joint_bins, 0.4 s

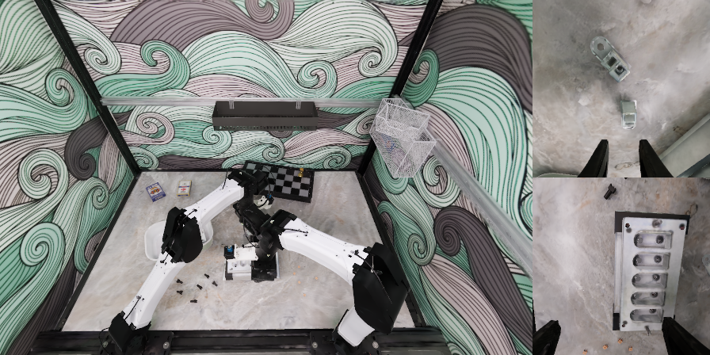R joints 48 92 71 -59 -10 -45, 194 -43 129, 0 26 -97, 100 6 1, 90. L joints -37 148 143 -84 1 17, 389 -3 63, 0 -2 -100, -82 -57 1, 27. Camera -123 -65 854, 69 -1 -72, 0 -100 1

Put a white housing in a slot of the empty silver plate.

128 128 130 127 128 128 255 127 137 137 127 127 125 74
